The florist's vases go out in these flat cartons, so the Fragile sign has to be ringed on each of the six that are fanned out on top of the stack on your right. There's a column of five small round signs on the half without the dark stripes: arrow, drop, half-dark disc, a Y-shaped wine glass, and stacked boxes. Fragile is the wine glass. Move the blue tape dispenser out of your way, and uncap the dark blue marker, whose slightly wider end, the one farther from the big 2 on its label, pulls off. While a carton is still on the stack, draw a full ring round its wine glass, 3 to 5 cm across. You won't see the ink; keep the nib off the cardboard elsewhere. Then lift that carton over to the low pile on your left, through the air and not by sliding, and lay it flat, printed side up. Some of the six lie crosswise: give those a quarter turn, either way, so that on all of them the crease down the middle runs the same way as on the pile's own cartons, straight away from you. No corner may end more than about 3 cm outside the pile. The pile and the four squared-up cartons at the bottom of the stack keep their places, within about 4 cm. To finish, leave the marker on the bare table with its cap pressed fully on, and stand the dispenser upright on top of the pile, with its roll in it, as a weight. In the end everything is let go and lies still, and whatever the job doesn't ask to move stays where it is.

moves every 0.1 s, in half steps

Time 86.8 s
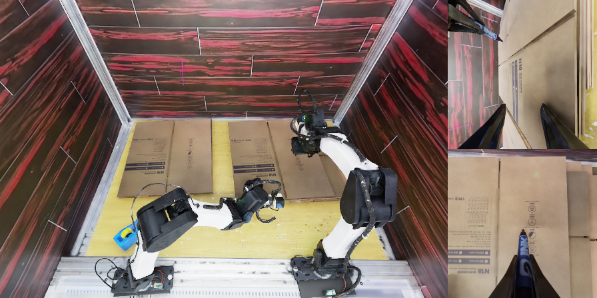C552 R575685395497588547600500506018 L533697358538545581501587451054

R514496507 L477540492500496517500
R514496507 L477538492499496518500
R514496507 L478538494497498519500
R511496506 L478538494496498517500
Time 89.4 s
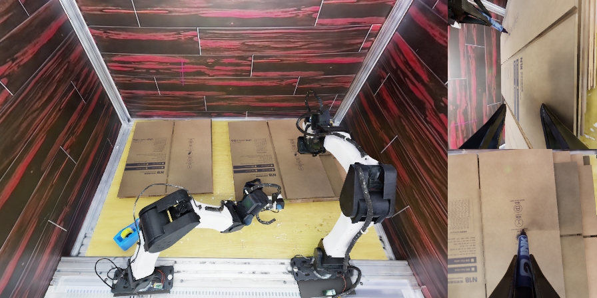C552 R583688397501589545600500498018 L532697358537542583501589455053

R517512521498504501490 L487528494494500511500
R510514524 L488530492492500512500
R501514523500500500490 L487530494492500512500
R488514524500496500490 L487528494494500511500
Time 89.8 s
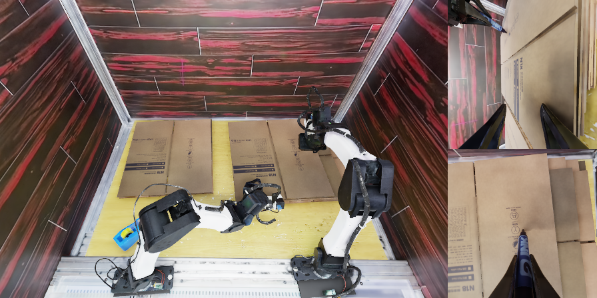C552 R585688401501589545600501496018 L532697358537542583501589455053

R481514523 L489528494494500511500
R471512520500492500490 L488530492492500512500
R465514514498492501490 L489528494492500512500
R455512505497488499490 L487530494492500512500
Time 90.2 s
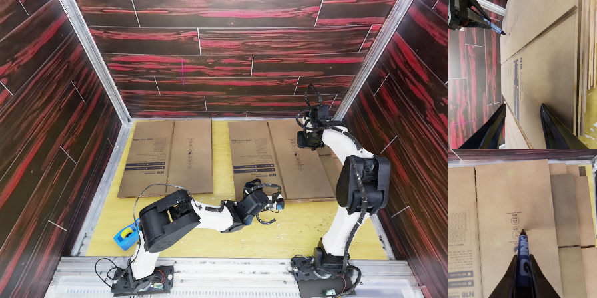C552 R584689404502589546600500497018 L532697358536542583501589455053

R450512498498488501490 L487530494492500512500
R452512487496488501490 L488530492492500512500
R453510480496488501490 L488530492492502512500
R463510472496490501490 L488528492492502512500
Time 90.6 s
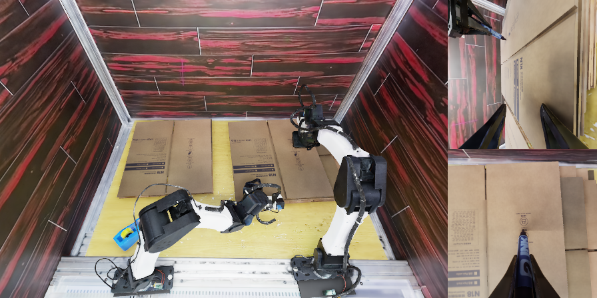C552 R579689404501589546600499501018 L532697358536542583501589455053

R469508461496492501490 L489530494492500512500
R474508452495492504490 L490528491492502512500
R478506444493494503490 L488528492492502512500
R489506446493496503490 L488528492492500512500
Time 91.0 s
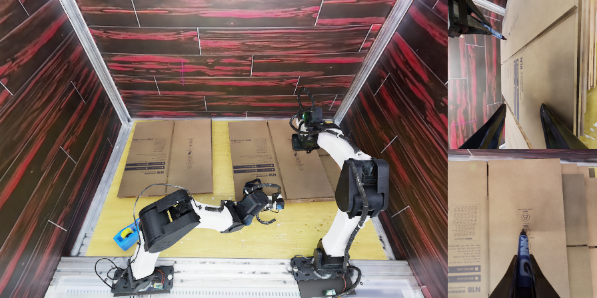C552 R578689401501588547600498502018 L532697358536542583501589455053

R496506448493498503490 L488530492492502512500
R507506454493500503490 L488530492492502512500
R514506460493504503490 L488528492492500512500
R522506470495506504490 L490530491492502512500
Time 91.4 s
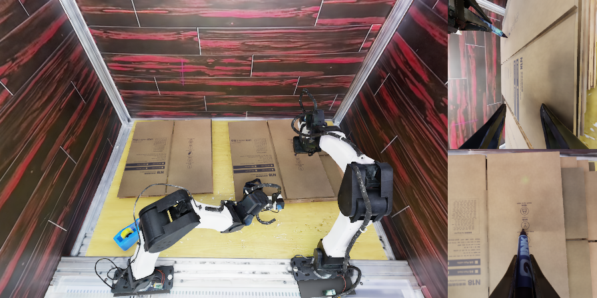C552 R579689398500589546600499501018 L532697358536542583501589455053

R527506476494506502490 L488528492494502511500
R529506486496506501490 L489528494492500512500
R526506496496506500490 L488530492492500512500
R521496509500504500490 L488528492494502511500
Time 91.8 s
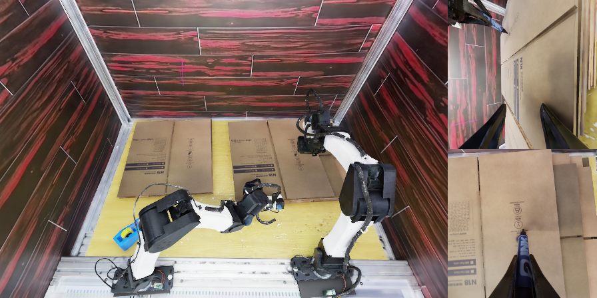C552 R584689397501589546600501497018 L532697358536542583501589455053

R514488520502504499490 L489528494494500511500
R506472519508500499490 L490500496495500509500
R499460513511500500490 L492472497496500506500
R497432497508498499490 L481454490498498505500
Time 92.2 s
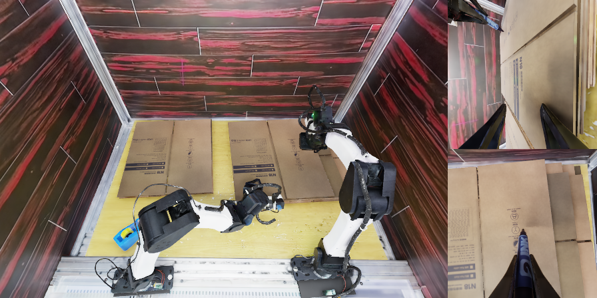C552 R585686400501588547600500496018 L532697357535543583499589454053

R495400487508498499490 L472436483500498500500
R490392465508494499490 L455436473506496493500
R487402441508492499490 L445434464509496486500
R486426428504492500490 L451432464513496480500
